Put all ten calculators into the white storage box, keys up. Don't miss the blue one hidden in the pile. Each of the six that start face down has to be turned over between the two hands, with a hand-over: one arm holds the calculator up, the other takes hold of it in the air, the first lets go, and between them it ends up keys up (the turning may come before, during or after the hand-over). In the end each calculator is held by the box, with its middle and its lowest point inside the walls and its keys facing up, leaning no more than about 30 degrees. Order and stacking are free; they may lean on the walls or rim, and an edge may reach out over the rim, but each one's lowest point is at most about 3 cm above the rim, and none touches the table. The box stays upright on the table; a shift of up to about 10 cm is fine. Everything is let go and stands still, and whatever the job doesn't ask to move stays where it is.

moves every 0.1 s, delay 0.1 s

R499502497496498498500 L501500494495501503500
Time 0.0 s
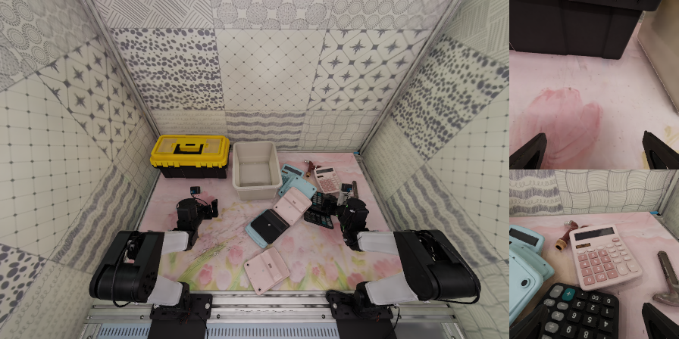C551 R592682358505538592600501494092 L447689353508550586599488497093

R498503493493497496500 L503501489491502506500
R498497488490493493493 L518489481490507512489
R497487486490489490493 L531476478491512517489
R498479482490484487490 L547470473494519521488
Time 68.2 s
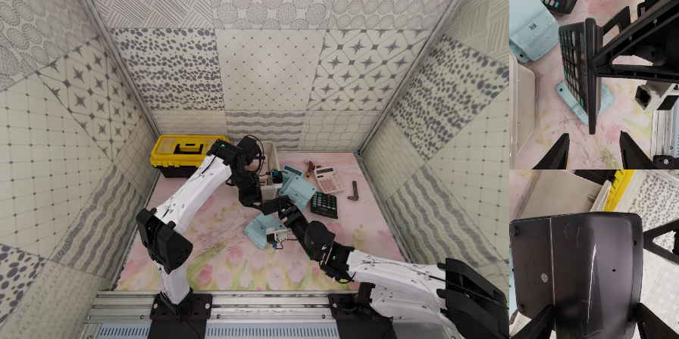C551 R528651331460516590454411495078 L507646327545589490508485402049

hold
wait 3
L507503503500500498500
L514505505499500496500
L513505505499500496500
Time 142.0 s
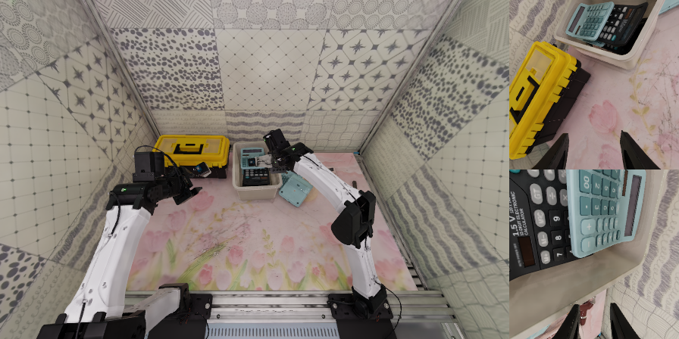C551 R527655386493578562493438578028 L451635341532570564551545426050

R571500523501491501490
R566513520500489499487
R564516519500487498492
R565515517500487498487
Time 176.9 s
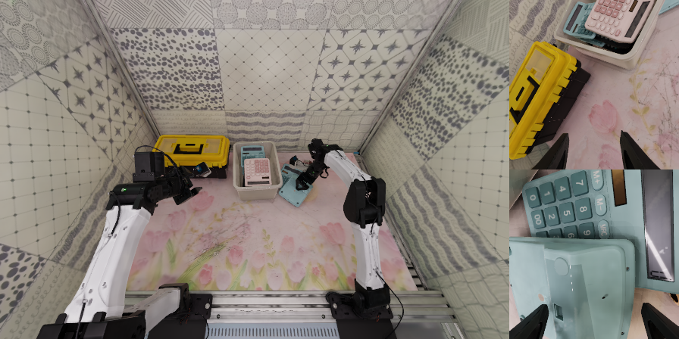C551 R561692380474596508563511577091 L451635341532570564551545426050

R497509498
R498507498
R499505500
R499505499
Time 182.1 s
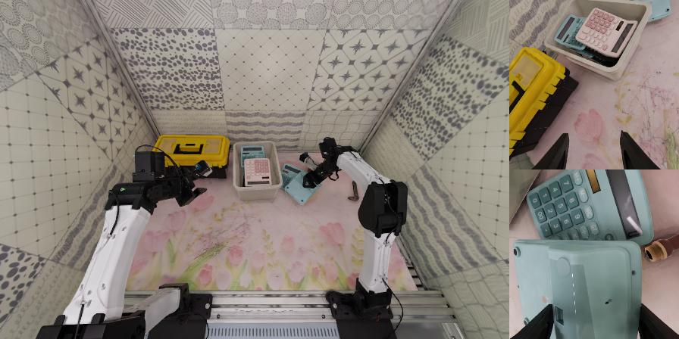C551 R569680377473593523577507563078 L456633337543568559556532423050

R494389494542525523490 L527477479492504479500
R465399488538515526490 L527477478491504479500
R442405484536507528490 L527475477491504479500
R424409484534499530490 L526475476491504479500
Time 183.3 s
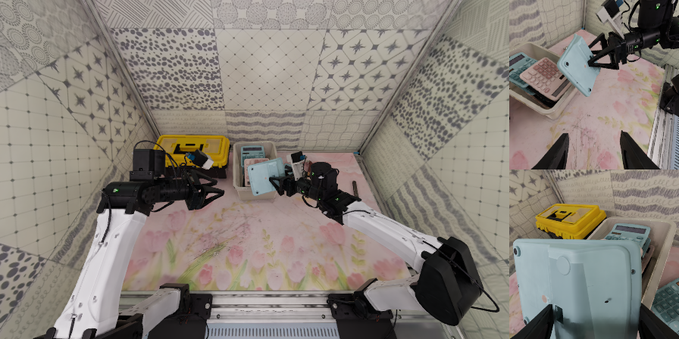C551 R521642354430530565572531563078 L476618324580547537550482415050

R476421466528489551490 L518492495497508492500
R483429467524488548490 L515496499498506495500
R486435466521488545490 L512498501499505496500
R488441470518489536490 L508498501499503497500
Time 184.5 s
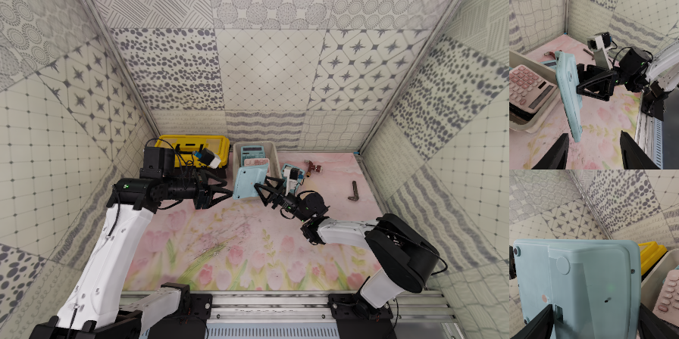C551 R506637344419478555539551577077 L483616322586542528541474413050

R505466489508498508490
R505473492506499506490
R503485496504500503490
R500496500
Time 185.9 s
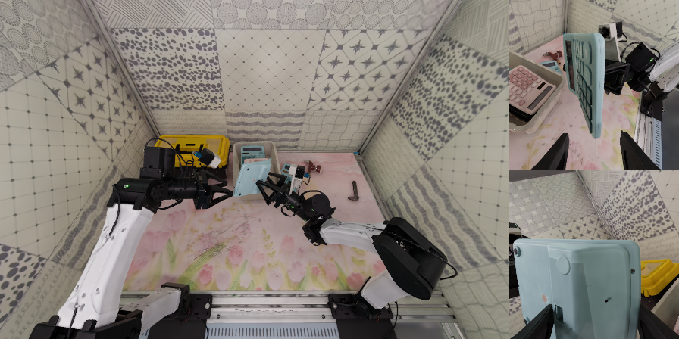C551 R507626341420467550532547582077 L483616322587541528541474412050

R500502501
R500503501
R500502501
R500502501
hold
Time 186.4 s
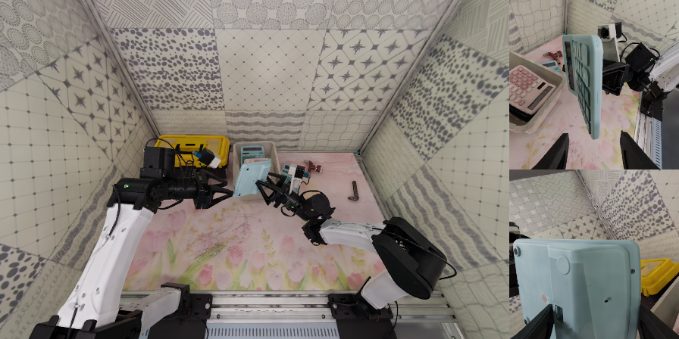C551 R507626341420467551532547582077 L483616322587541528541474412050

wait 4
L500500506502493503500
L500499512504486505500
L501498512506481506500
L500494511507478507500
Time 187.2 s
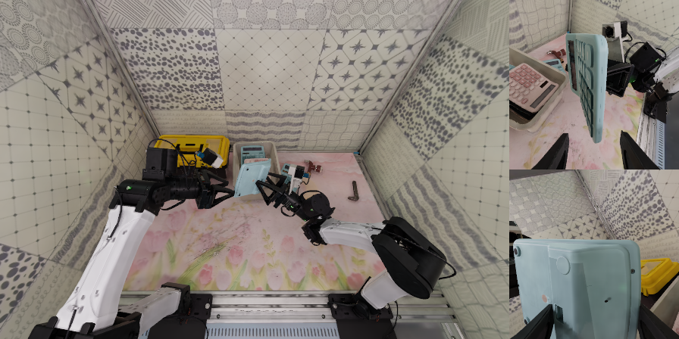C551 R507627341420467551533547582077 L484617323585543530544474414050

L501491510508479506500
L502491511509480505500
L504497513507484503500
L505500515505488502500
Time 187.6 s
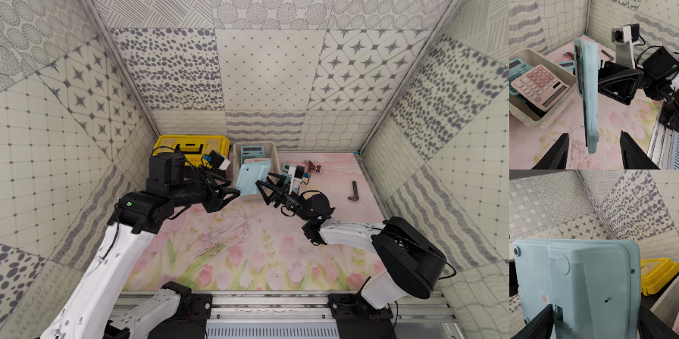C551 R507627341420467551533547582077 L487616322576546546558484420050

L505499516505491500500
L505500514504494500500
L504501511503496500500
L505502509502497500500
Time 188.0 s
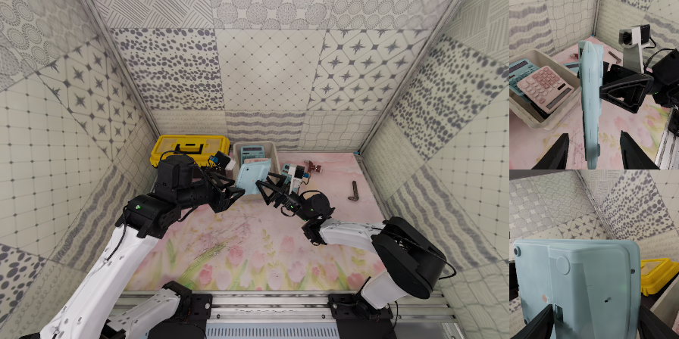C551 R507627341420467551533547582077 L490617324573546550562486423050

L505502508502498500500
L505503507
L504502507501499500500
L502500506502498500460
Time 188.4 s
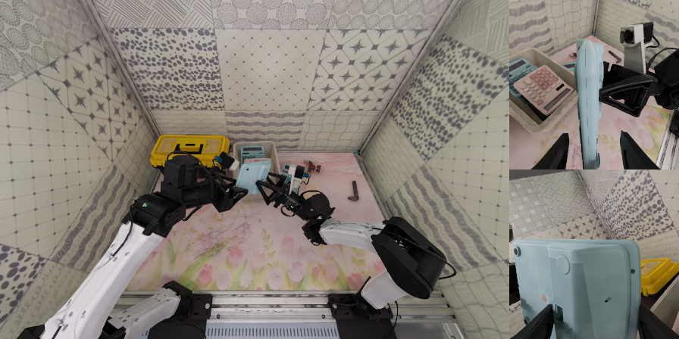C551 R507627341420467551533547582077 L492619326573547550562486423050

L501498506502498500460
L500496505503498499469
L502496501502500499486
L502496501502500499486
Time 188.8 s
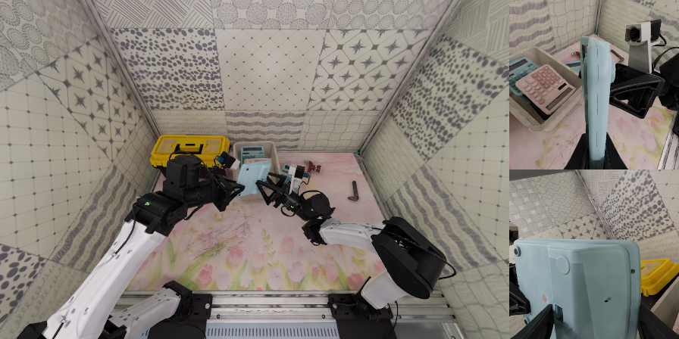C551 R507626341420467551533547582077 L492620327572548551563486424015

L502496502502500499486
L502496502
L502496502
L501496501
L501496501
L501497501
L501497501
L501497501
L501497501
L500497501
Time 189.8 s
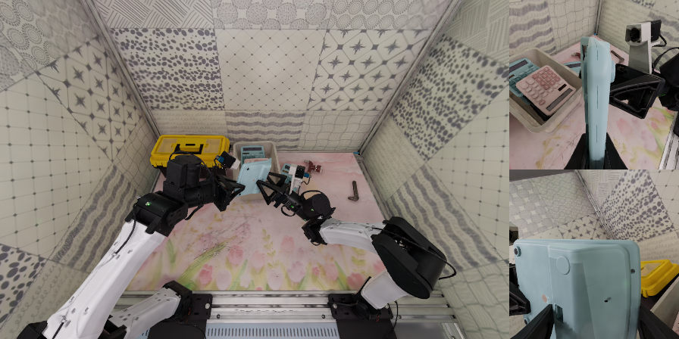C551 R507626341421466551533547582077 L492620327572547551563487424014

R499502500 L500497501
R499502500 L500497501
R499502500 L500497501
R499502499 L500497501
R499502499 L500498501
R499502499 L500498500
R499502500 L500498500
R499502499 L500498500
R499502499 L500498500
R499502499 L500498500
R499502500 L500498500
R499502500 L500498500
R499502500
R499502499
R499502499
hold
R499501499500499500515
R499500498500499500515
R506506493500499499512
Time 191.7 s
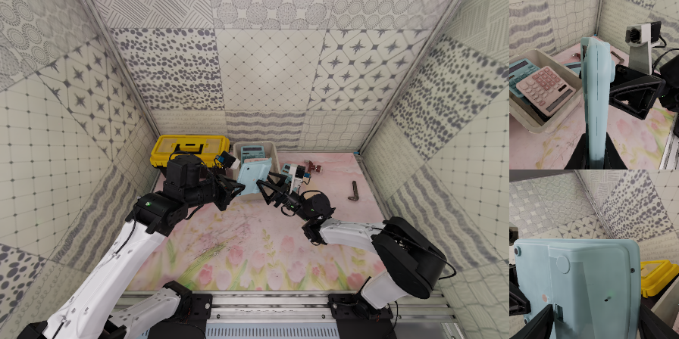C551 R507626341421466551532547582084 L492619328572546552563487424014

R516512491500500497500 L499504498
R533527494498503489493 L497507497498500503490
R546530498499506482493 L496507498499500503490
R554529515499509474488 L496509508503498509490
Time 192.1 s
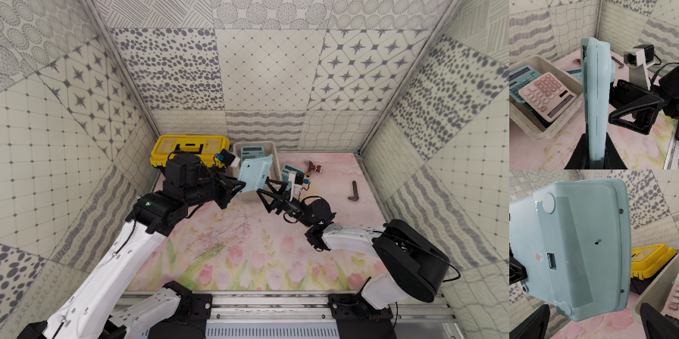C551 R510635338418476552536550579086 L493618328573544553563488423014

R552533529497509468492 L495511518508497514490
R546538540494507465489 L495517535514495524490
R541541544491504465493 L495519550519494532490
R539537545490500466489 L496517561522495539490
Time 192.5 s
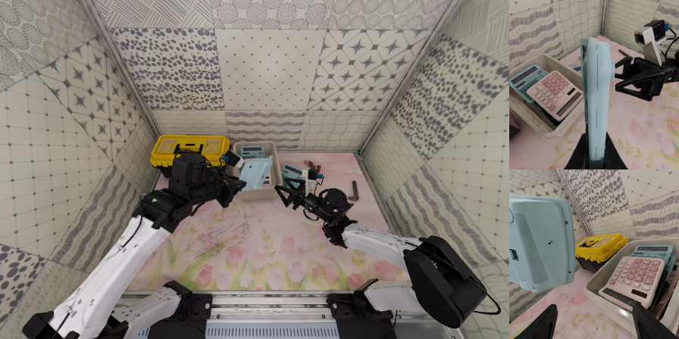C551 R527643348422500563558540571072 L493622333566549556564500423014

R539537545490497467492 L495513566525495542490
R539544544488494467488 L494510568525496544490
R540550540486492468492 L492509567524496545490
R540552535485488470488 L492507567523497546490
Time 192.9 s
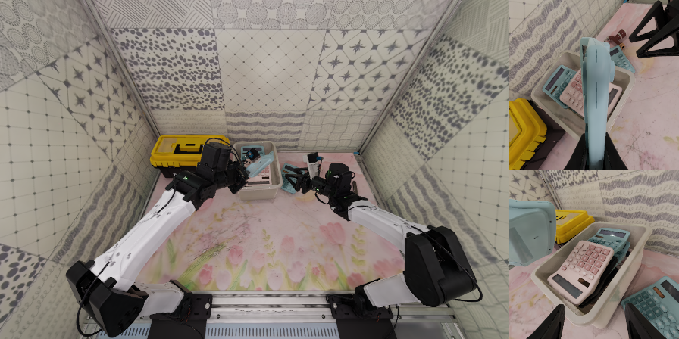C551 R538649364428526565569527567059 L495629349548559565559533426014

R540552532486486472492 L492506566522497547490
R540554528486483474494 L492505565521497547490
R540555524485481475500 L492505565520496547490
R537555521485479478500 L494508561517495544490
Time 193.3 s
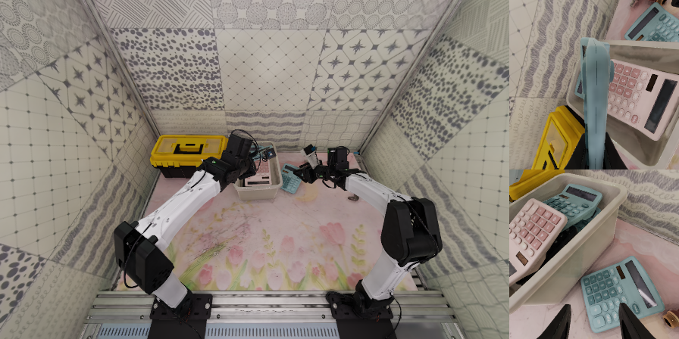C551 R551666382437557552570514570047 L496635370520561577532570436014

R534554518485478481500 L496511557515494540490
R526548517487480486500 L496516542510495529490
R519543518488482490500 L495520529506495520490
R512528516493487495500 L493510516503496512490
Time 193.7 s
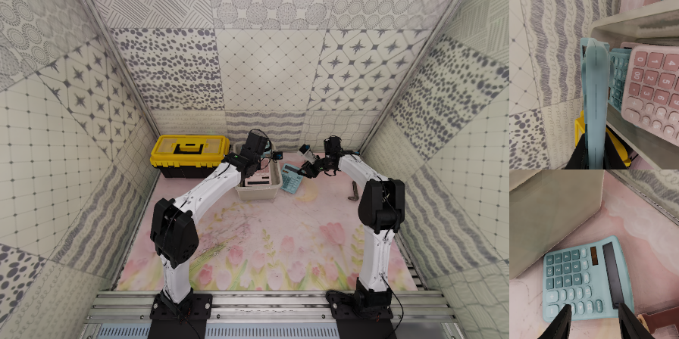C551 R558682394442574533558510581046 L498643386500555583505583445014

R507516515497492498500 L493500510503496507490
R508507504497496500500 L493496507503496505490
R508501501 L494494506503496503490
R509501498 L494495506503496503490
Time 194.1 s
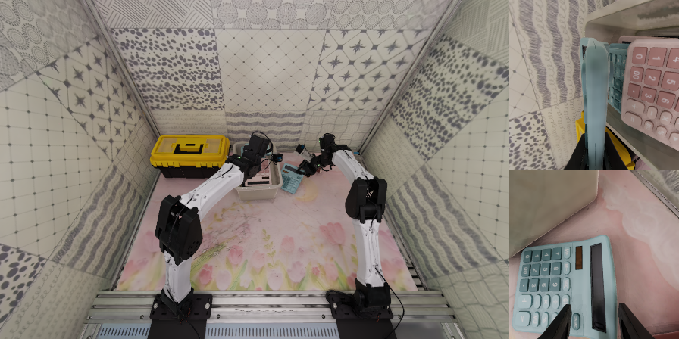C551 R558687400442577526552510585046 L498645388497555584501584445014

R509502498 L494496505502496503490
R510502499 L495498505502496503490
R508502500 L496501503501498502490
R506501500 L497503501
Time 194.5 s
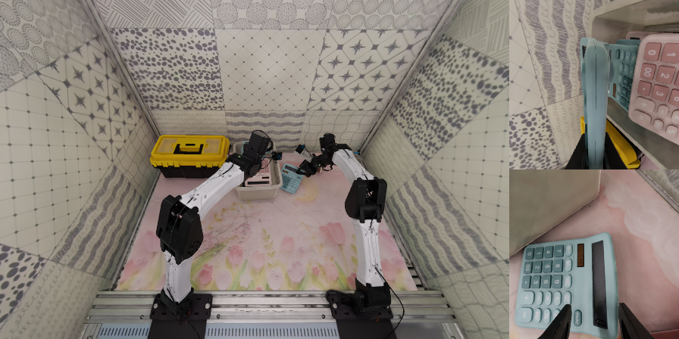C551 R559687399443578525551511585046 L497643389494552585501585448014

R502499500 L499503500
R497498500 L500503499
R496498500 L500503499
R496498500 L500503499
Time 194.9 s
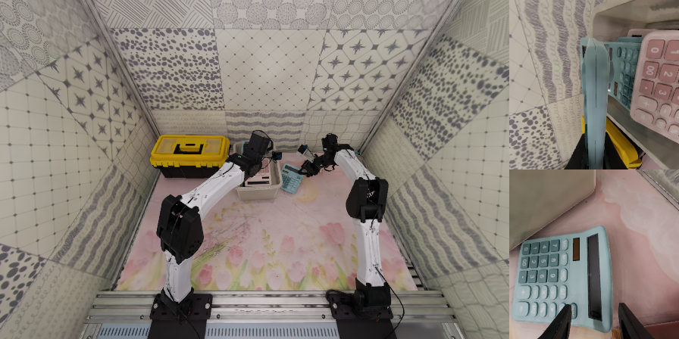C551 R561688399442578525552512585046 L497643389493552585500585448014

R498499500 L500503499
L500503499
L500503499
L500504499
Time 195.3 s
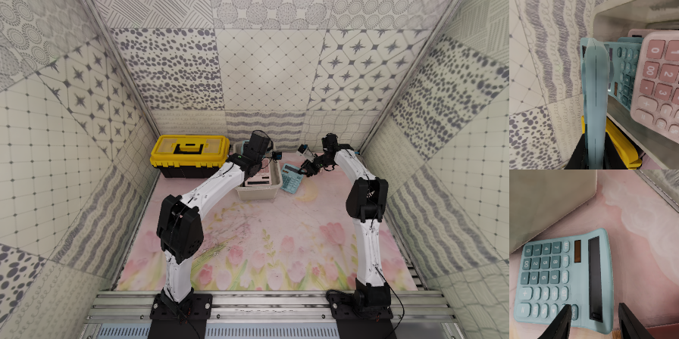C551 R561687399441577525551512585046 L497643389493552585500585448014

L500503499
hold
hold
hold
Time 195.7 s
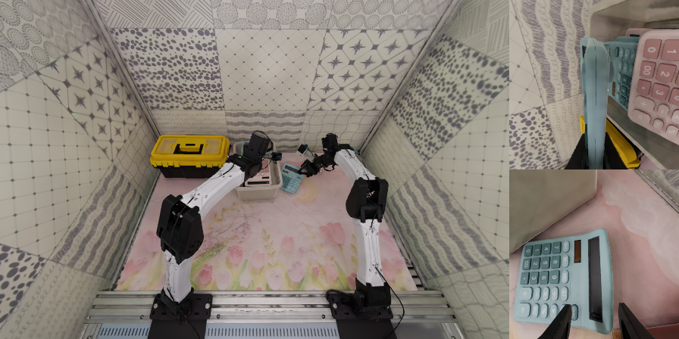C551 R561687399441577525551512585046 L497644389493552585500585448014

R497504503500499502500 L504503505503499498490
R494508507500498503500 L507506510507498496490
R490514509 L507516511507498496490
R488518508500499501500 L505526510506498497490
R489516503 L502528505502498499490
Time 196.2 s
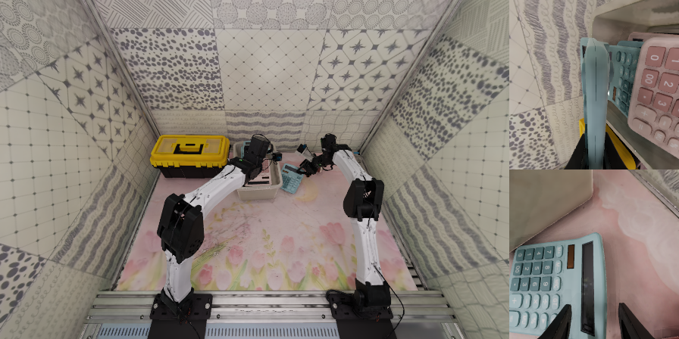C551 R560690402439576525550512586046 L498648391494549587502587451014

R487511502 L500524502501498500490
R488505502 L500510502
R492505500 L500501502502498499490
R495503500499501500482 L500500502501498500536
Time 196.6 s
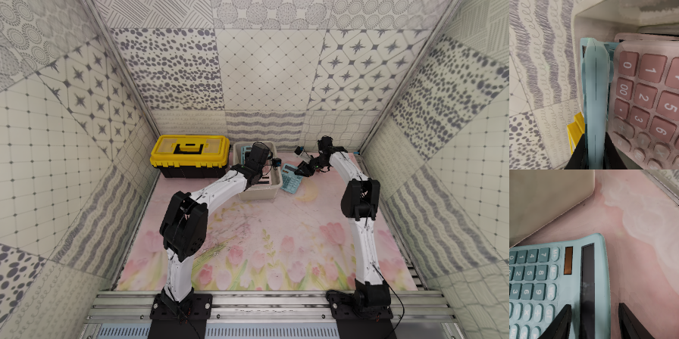C551 R558693403439575524549512586046 L498655391494549587502587451014

R497503500499501500482 L500500501501498500536
R498502500499501500491 L500500501500499500527
R499504500 L500503500
R499504500 L500503500
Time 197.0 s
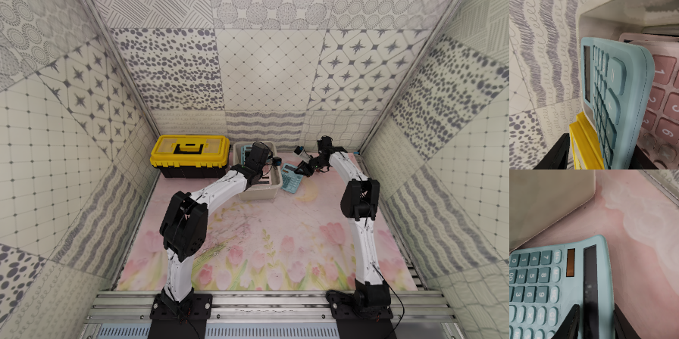C551 R557693403438575524550513586031 L498654391493548588503588452049

R499504500 L500503500
R499504500 L500503499
R499504500500500499493 L499504498
R499503500500500499493 L499505497497499501500
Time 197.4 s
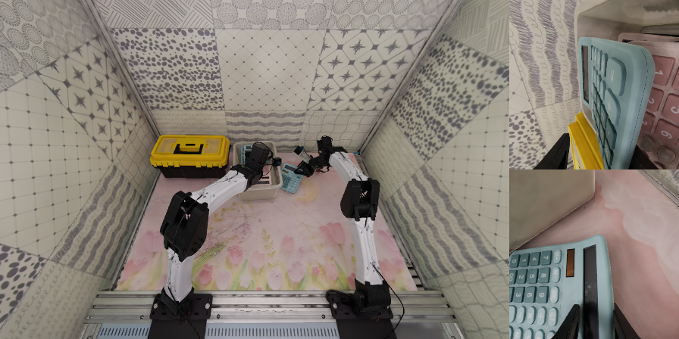C551 R557693403438575524550514586031 L498655391493548587503588452049

R501495495500499499487 L498506493493500501500
R503487490501499498487 L498506490489500501500
R504477483501499498481 L498504488487500501500
R507470478502499497483 L499504486485500500500
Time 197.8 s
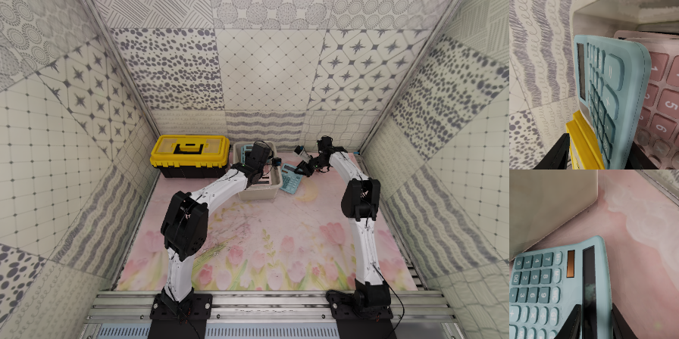C551 R556691401436573524550516585026 L498655390492552585503585448049

R507467474502499496483 L500505484484501500500
R508469472502499495486 L500507482483501500500
R508472469501499495482 L500507482483502500500
R508473466501499495484 L500507482483502500500
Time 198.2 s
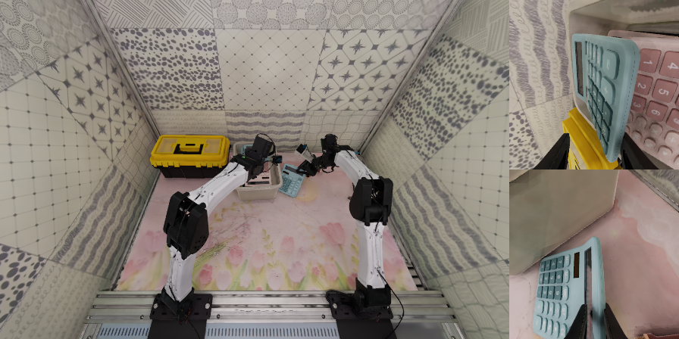C551 R556682393436573523550517585015 L498652388491561579504579439049

R511471473502499495485 L499506484484501500500
R515467481503499496486 L499505485486501500500
R514474491503499496488 L497501486488501501500
R512479494503500497488 L496496486490501502500
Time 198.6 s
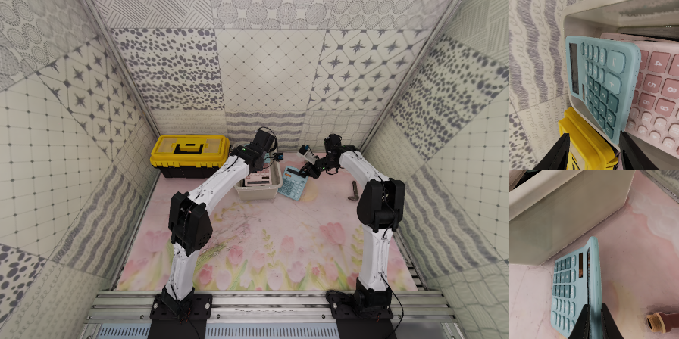C551 R557677386437575522549516585011 L499649386493568573506574432049

R510480495503500498489 L496490487492501502500
R510480496503500498490 L497488487494501502500
R510480496503500498490 L497490487494502502500
R509480495503500498490 L498496488494502503500
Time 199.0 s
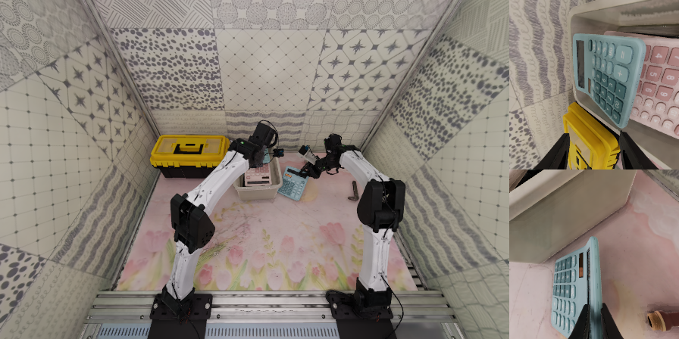C551 R557677386438575522549516586011 L498643385492569572506572431049

R508481497503500498490 L499499492495501502500
R505483499 L500502494495501502500
R502487501 L500502495496501501500
R498490502502500503490 L500501496497501501500
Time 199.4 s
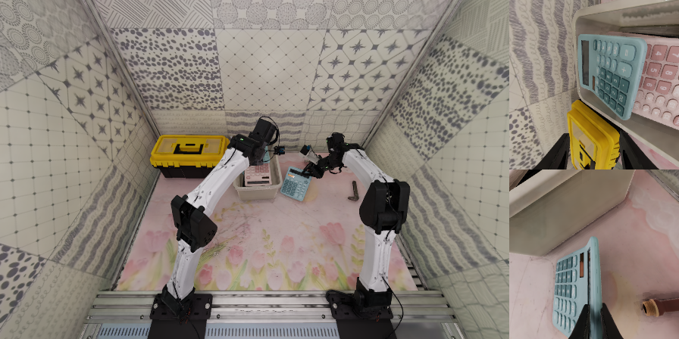C551 R560674384441577522549513586011 L498639384493570571505572430049

R497492503502500503490 L500499496498501500500
R496494503501500503490 L501497498
R496494503501500503490 L501500497
R496494502501500503490 L501503497
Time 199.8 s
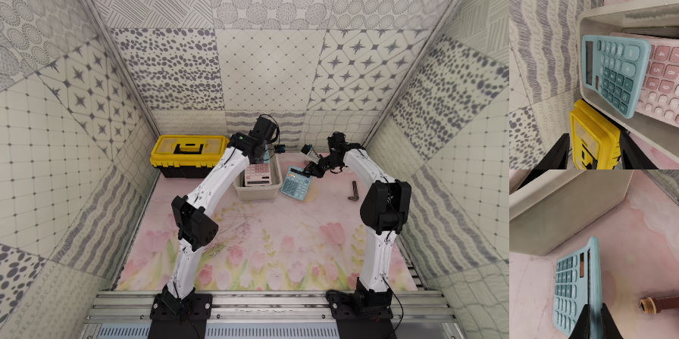C551 R560673384441577523549512586011 L499637384493569572506572431049

R497497501 L500507495496501501500
R498498501 L500507496497501501500
L500506496497501501500
L500506496497501501500
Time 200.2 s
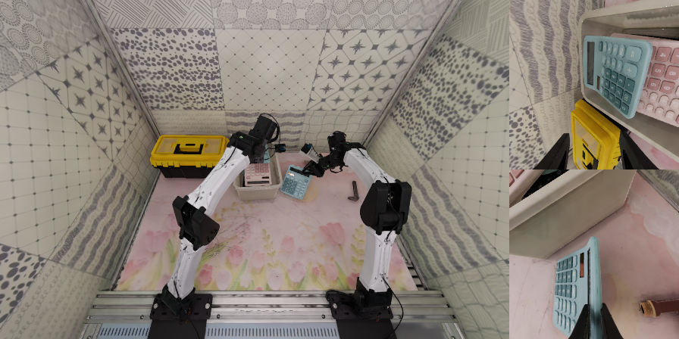C551 R559672384439576523549513586011 L499636384493569572506572431049

L500506496497501501500
L500505497
L500504498
L500503499
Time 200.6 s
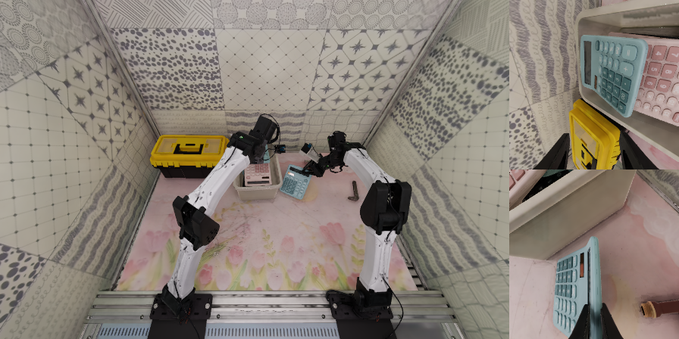C551 R559672385439576523549513586011 L499637384493570571505571430049

L500503499
L500502500
hold
hold
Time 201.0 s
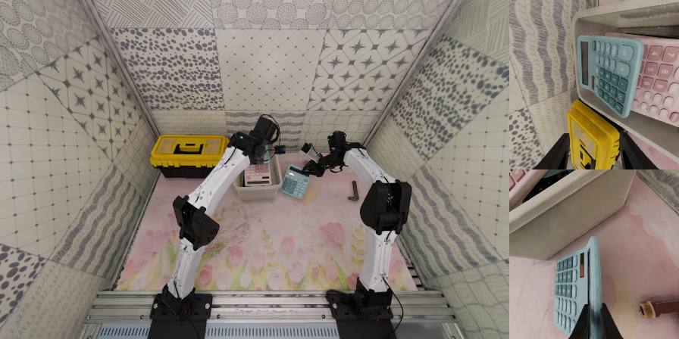C551 R559672385439575524549513586011 L499638383493571570505570429049

hold
R502491499496506502490 L498495496499501498500
R504482499491513504490 L496491491498502496500
R516467502487525508490 L487487481496503491500
R527457505484534512490 L478482472495504486500
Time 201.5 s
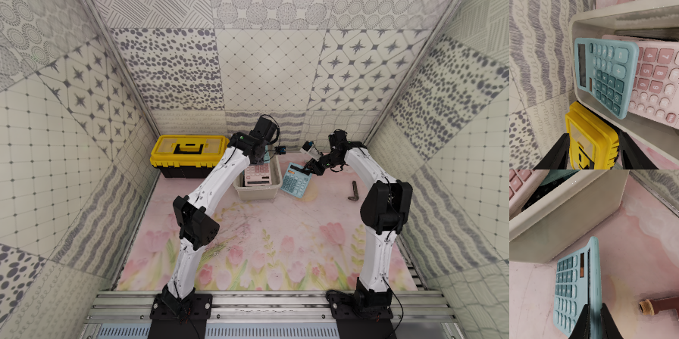C551 R559670385439575525552515584011 L499639383494572569505569428049

R537453507483542515490 L464474465495502481500
R541453509483546517490 L457465466498500476500
R533456509484547518490 L456469464499499474500
R525457511486548518490 L458478462499499474500
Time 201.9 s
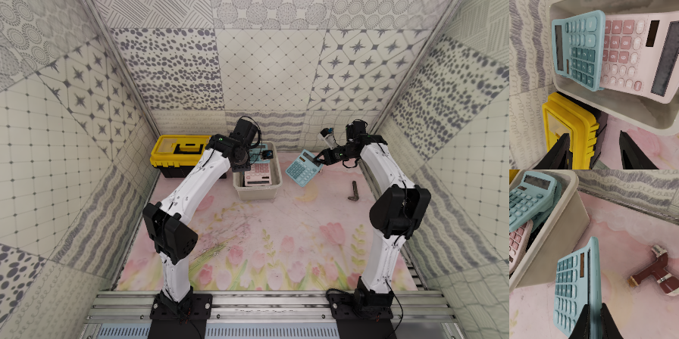C551 R571654389442571540578535551011 L486639370505581559513558420049

R499457511489545517490 L461484462500499474500
R477457509492542516490 L463485462501499475500
R446464504492531517490 L462484462504498475500
R425474500492523518490 L461484461506498476500
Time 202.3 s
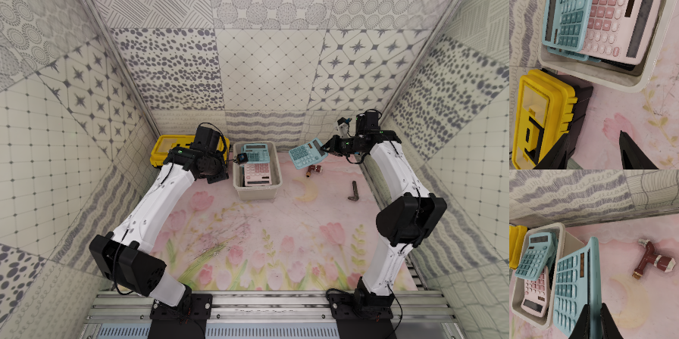C551 R571639390450567555584553512011 L470638357519581555529549418049

R417489502488516520490 L463485463508496479500
R418495505486513520490 L466485466508495482500
R424498514486511521490 L475486475508496487500
R426509521485509520490 L480489483507496491500
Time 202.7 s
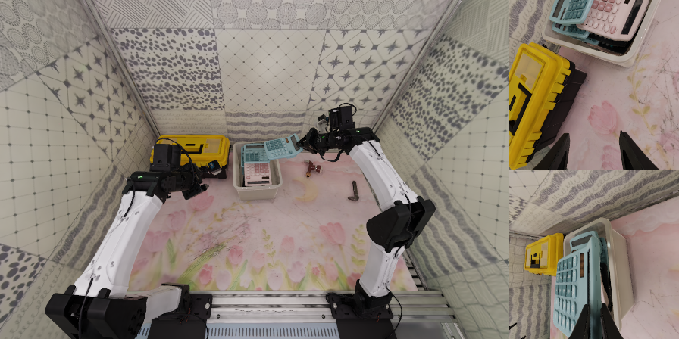C551 R542630386442561554571570498011 L454637344528575560547544423049

R446529523486507514490 L491490492506499494500
R463540522489506508490 L498492497505501496500
R482534517493505503490 L502491500505502498500
R491521515499504501490 L502491500505502499500
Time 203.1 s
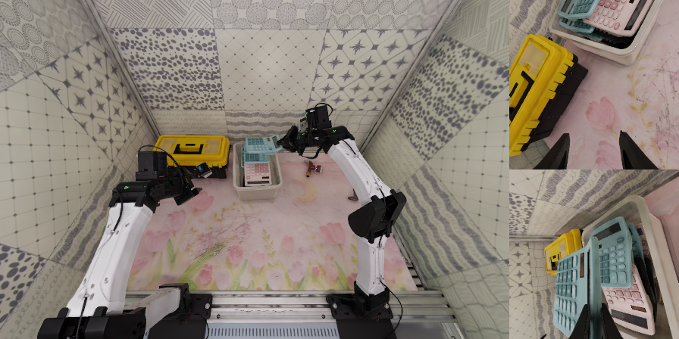C551 R526633389435559548560578485011 L450637341530573562552542426049

R495516513 L501491500505501499500
R495516512 L501491499504501499500
R495516511 L500492499504501499500
R495514510 L500494500
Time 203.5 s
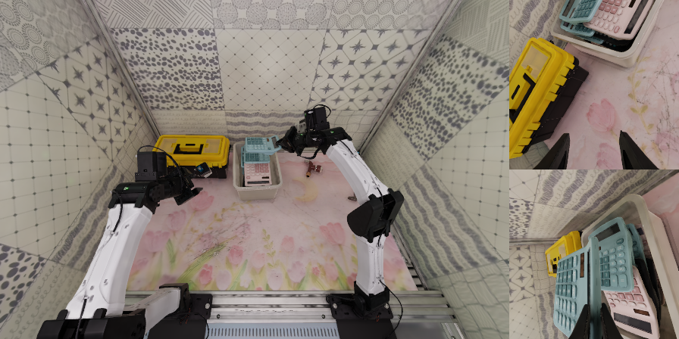C551 R525634390435559549558579483011 L451636341531571563552543426049

R496515509 L499497500
R497515507
R498513505
R500507503
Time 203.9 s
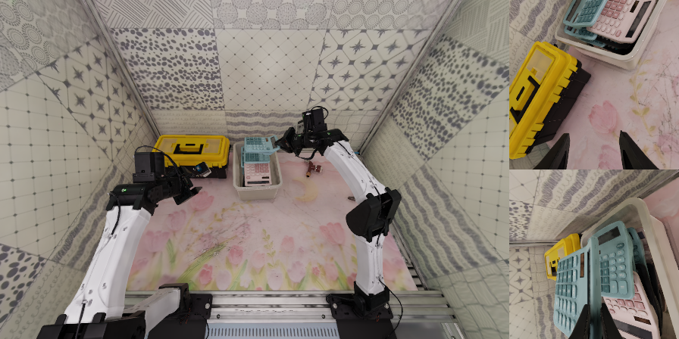C551 R524637392436558550559579483011 L451635341532569565552545427049

hold
R501497500
R500497499
R500497499
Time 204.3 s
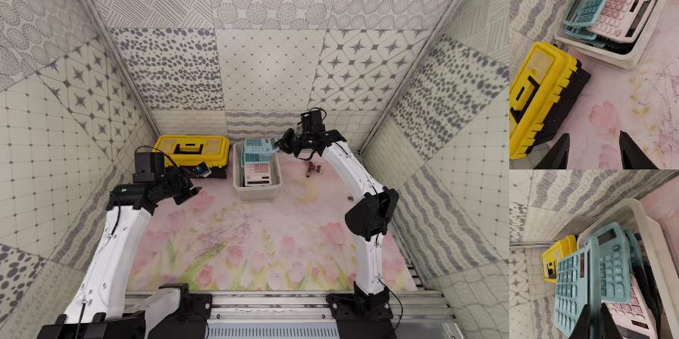C551 R524639393437559550559578482011 L451635341532569565551545427049

R500497499
R500498499
R500497499
R500498499
R500498499
R500497499
R500498499
R500498499
R500498499
R500498499
R500498499
R497503504505501495490
R495508508511502491490
R491519508511501488490
R489527505510501488490
R494520502507501492490
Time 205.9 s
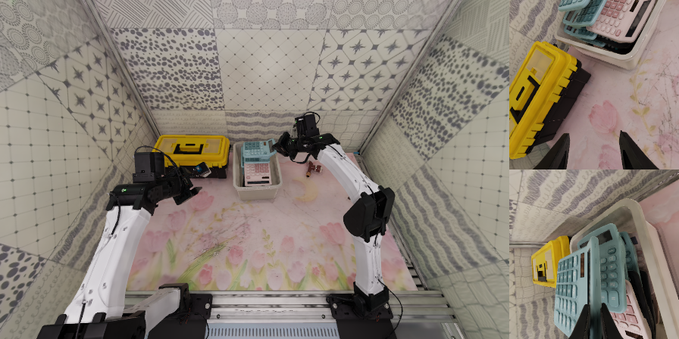C551 R521645393441562553566574487011 L451635341532569565551545427049

R499516501505501495490
R504501502504501498490
R506495501503502499490
R505494499502502499539
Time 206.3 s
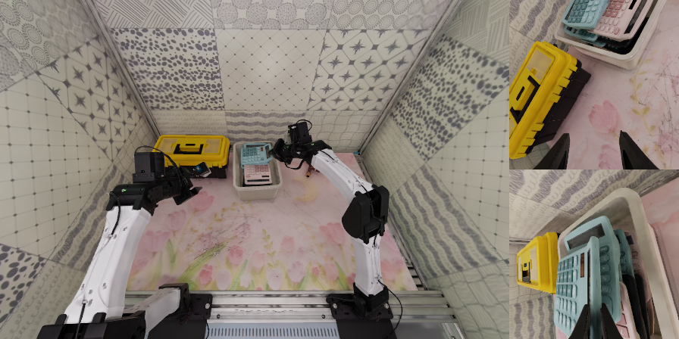C551 R519651393444563553570571490011 L451635341532569565551545427049

R506495499502502499539
R506495499501502499528
R506497498
R505499498
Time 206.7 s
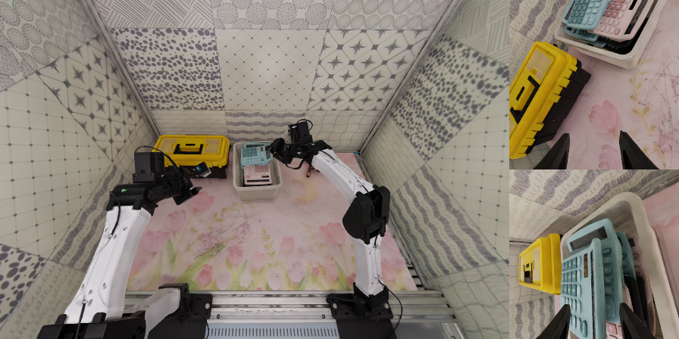C551 R519650394444562555569572491048 L451635341532569565551545427049

R504502498
R503504498
R502505499
R505499494498500499500
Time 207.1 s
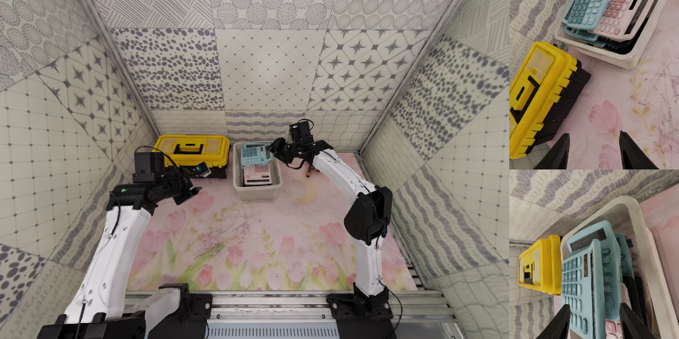C551 R520649393445562556570571490049 L451635341532569565551545427049

R509492489
R513485485497499499500
R515479483496499499500
R511473486496499499500
